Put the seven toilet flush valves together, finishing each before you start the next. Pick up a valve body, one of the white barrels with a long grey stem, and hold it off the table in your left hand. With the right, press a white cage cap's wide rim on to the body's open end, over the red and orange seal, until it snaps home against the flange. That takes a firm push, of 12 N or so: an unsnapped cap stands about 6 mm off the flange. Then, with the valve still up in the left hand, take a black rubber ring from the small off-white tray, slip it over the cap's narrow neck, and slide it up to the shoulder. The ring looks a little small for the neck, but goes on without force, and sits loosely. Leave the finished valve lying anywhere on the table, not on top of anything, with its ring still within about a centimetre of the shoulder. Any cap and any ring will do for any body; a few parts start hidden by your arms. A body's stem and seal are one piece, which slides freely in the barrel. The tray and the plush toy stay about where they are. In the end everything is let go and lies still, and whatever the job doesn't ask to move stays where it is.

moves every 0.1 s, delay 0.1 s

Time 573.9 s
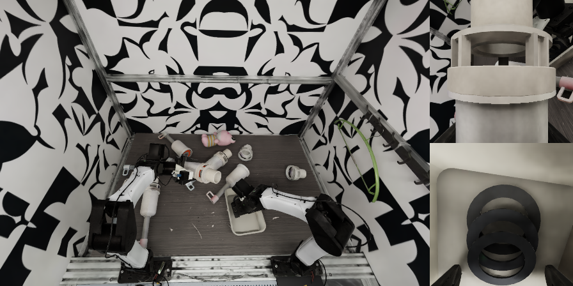C549 R546724335496599516596499529080 L490677360591537518486569429071

R497502504
R497502503
R498501502
R499500502
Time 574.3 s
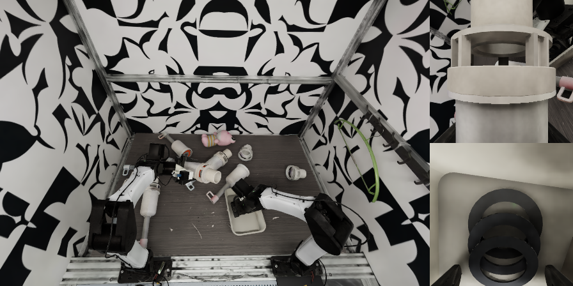C549 R545724335495598517596500528080 L490677360591537518486569429071

hold
hold
hold
R500500500500499500477
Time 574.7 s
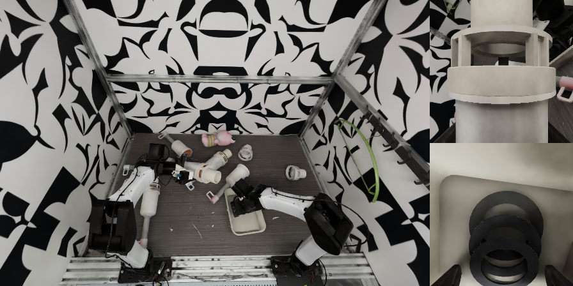C549 R545724336495598517596500528080 L490677360591537518486569429071

R500500500500499500477
R500500500500499500488
R500500500500499500494
R500500500500500500494
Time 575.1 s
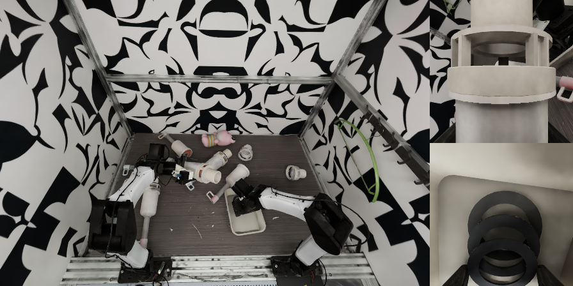C549 R545724336495598517596500528064 L490677360591537518486569429071

R500500500500500500494
R500482500500500500504
R500465500
R497447500505495503500
R494435501511490508500
R493432498514485510500
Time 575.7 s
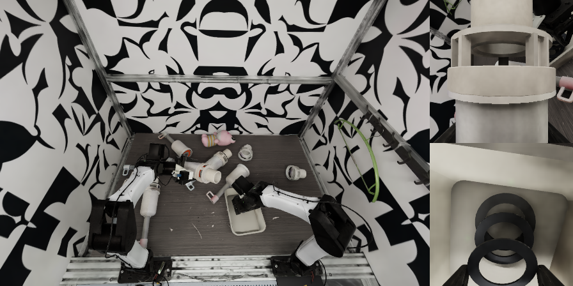C549 R545717336494598519596501529064 L490677360591537518486569429071

R491434496515483510500
R485437495515481510500
R482438495515480511500
R479438496515480512500
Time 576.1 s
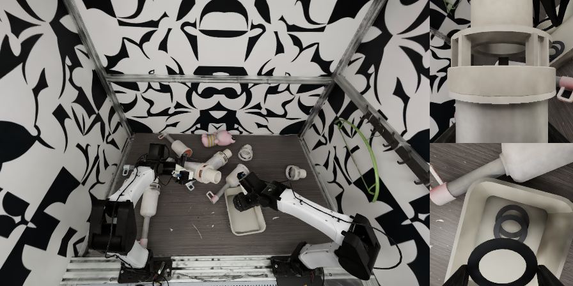C549 R542698336480593532590504543064 L490677360591537518486569429071

R478436496516480512500
R475436496516479513500
R473436496517479513500
R470436498517479514500
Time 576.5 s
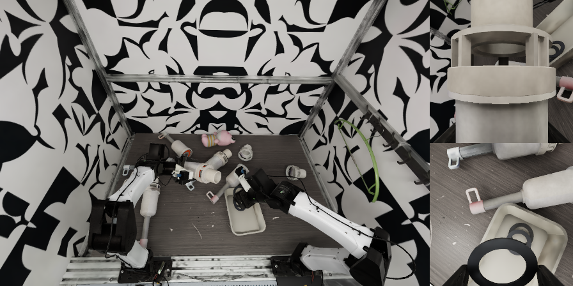C549 R537682337465584541581506559064 L490677360591537518486569429071

R466435499518479515500
R459438504519479516500
R454440507520479517500
R459455509516483514500
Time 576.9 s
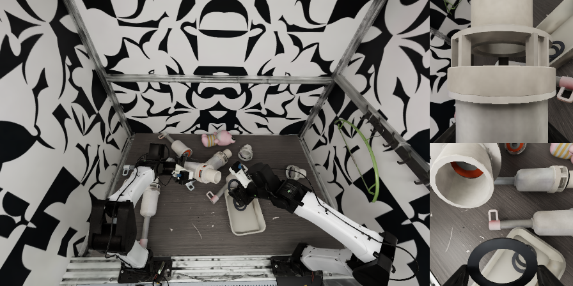C549 R528669337450574544569504572064 L490677360591537518486569429071

R466469509512487511500
R474479507508491509500
R479481505507493508500
R481480504507494508500
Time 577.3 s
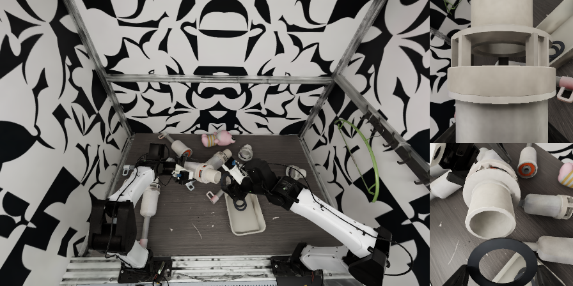C549 R521665340441568544561502579064 L490677360591537518486569429071

R482481504506494508500
R482483504506495507500
R484484503505495507500
R486483501505496506500
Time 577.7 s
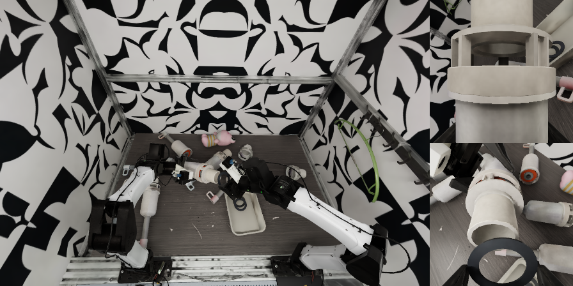C549 R518665342439566544559501580064 L490677360591537518486569429071

R489482500504496506500
R490483499504496506500
R491483499504496506500
R491483499504497506500
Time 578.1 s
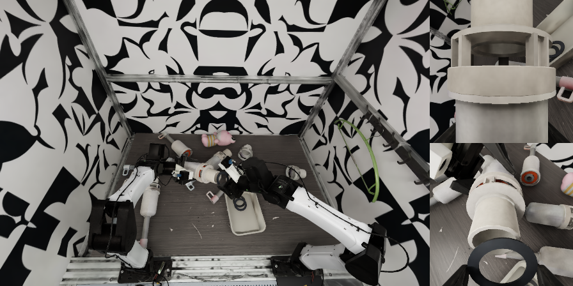C549 R517664342438565544558501581064 L490677360591537518486569429071

R492485499503497505500
R495487499502498504500
R497490500502499502500
R499494500
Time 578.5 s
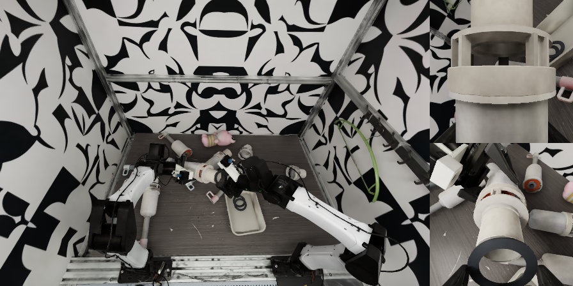C549 R515661342434561544556501583064 L490677360591537518486569429071

R500497500
R501500500
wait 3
R501501500500501500490 L503499498
L506498497
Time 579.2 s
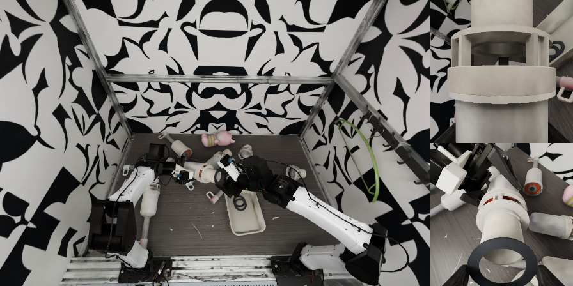C549 R515660342434560544556501583064 L490677360591537518486569429071

L507497496
L508498495
L507501496
L505504496
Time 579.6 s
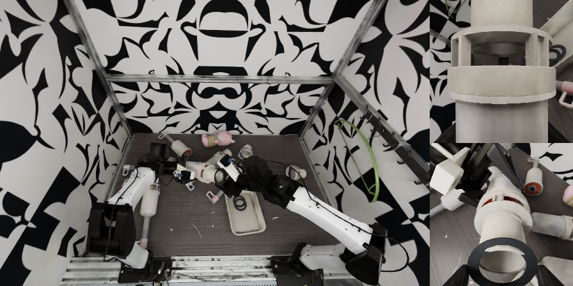C549 R515660342434560544556501583064 L492674359591536518486570430071

R501503499498501500490 L503507497
R501506499496501501490 L501508499
R501509499492503503490 L500508500
R501511499489505506490 L500508500
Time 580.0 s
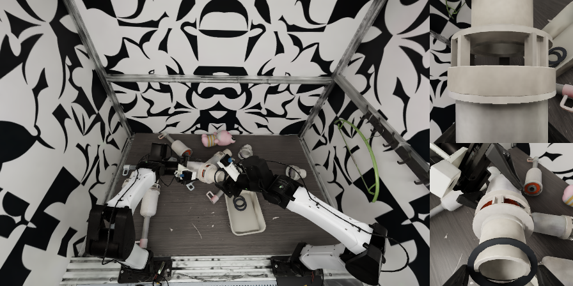C549 R515660342434560544556502582064 L493674359591536518486570430071

R501513499487506509490 L499508500
R500514498487507512490 L499507500
R499511499490508516490 L500504500
R497507500494509520490
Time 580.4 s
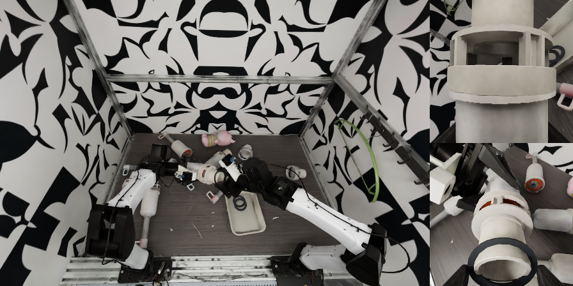C549 R514662342432558544561513578064 L493676358591537519486569429071

R496505501497509521490
R494503503499510521490
R493502506502510519490
R491501507504509517490
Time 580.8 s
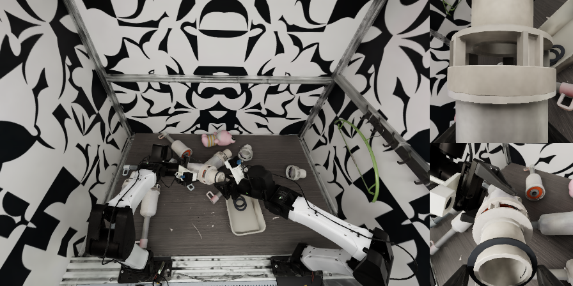C549 R514663342426545550564525572064 L494676358591538519486570430071

R489501508503506512490
R487502509501504508490
R489503508500502504490
R489506508
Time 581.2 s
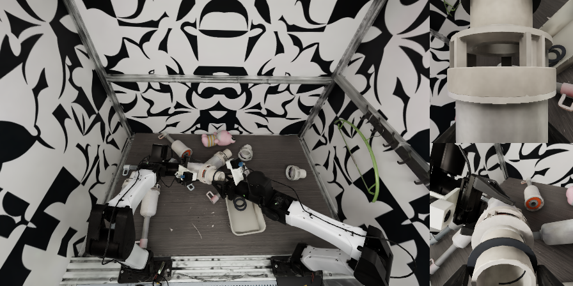C549 R512664344425535556566530569064 L494676358591537519486570430071

R490505507
R490505507
R491504507
R491504506
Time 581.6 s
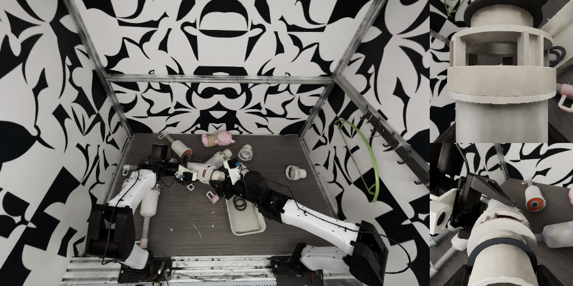C549 R510665345425534556565530569064 L494675358591537518486570430071

R490505507
R490505507
R492504506
R495502504
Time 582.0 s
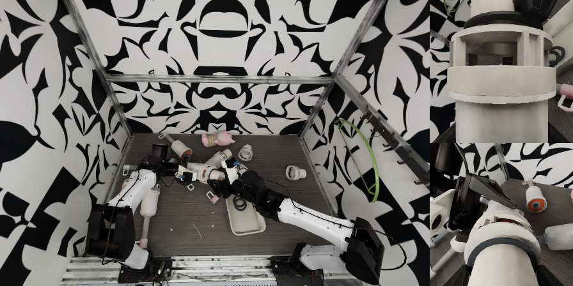C549 R508666346424534556565530569064 L494675358591537518486570430071

R496501503
R496501503
R496501503
R497501502
